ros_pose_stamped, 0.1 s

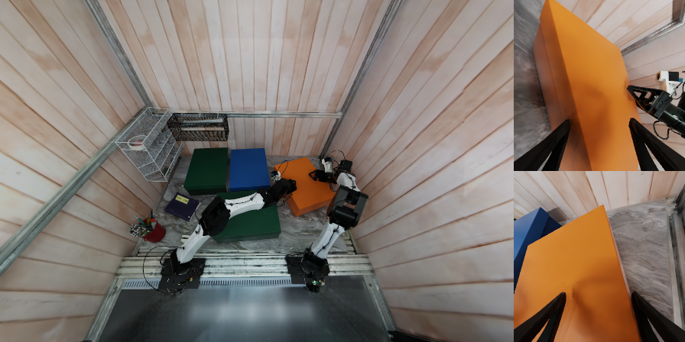R 470 -431 123, 66 40 -64, 16 -90 -40, 90. L 389 -247 135, 70 -57 -44, -5 -65 75, 77. Camera -118 -50 874, 64 -1 -77, -1 -100 0
right_pose: {position: {x: 0.4699, y: -0.4311, z: 0.1232}, orientation: {x: -0.905, y: 0.001, z: -0.363, w: 0.220}}
right_gripper: {position: 0.0896}
left_pose: {position: {x: 0.3891, y: -0.2466, z: 0.1345}, orientation: {x: 0.839, y: 0.134, z: 0.352, w: 0.393}}
left_gripper: {position: 0.0775}

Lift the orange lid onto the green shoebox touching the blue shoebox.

right_pose: {position: {x: 0.4618, y: -0.4023, z: 0.1489}, orientation: {x: -0.899, y: -0.008, z: -0.344, w: 0.271}}
right_gripper: {position: 0.0895}
left_pose: {position: {x: 0.3833, y: -0.2599, z: 0.1837}, orientation: {x: 0.818, y: 0.128, z: 0.353, w: 0.435}}
left_gripper: {position: 0.0771}
